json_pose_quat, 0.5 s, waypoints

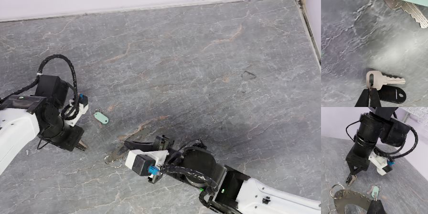R 240 63 174, 50 85 -16, 83 -42 37, 2. L 298 246 34, -4 2 -100, -50 -87 1, 2. Camera 127 3 741, 33 -3 -94, -11 -99 0
{"right": {"position": [0.240, 0.063, 0.174], "rotation": [0.210, -0.577, -0.497, -0.613], "gripper": 0.002}, "left": {"position": [0.298, 0.246, 0.034], "rotation": [0.002, -0.966, 0.259, 0.023], "gripper": 0.002}}

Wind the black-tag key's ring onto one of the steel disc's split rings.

{"right": {"gripper": 0.000}, "left": {"position": [0.294, 0.247, 0.029], "rotation": [0.007, -0.965, 0.261, 0.027], "gripper": 0.000}}
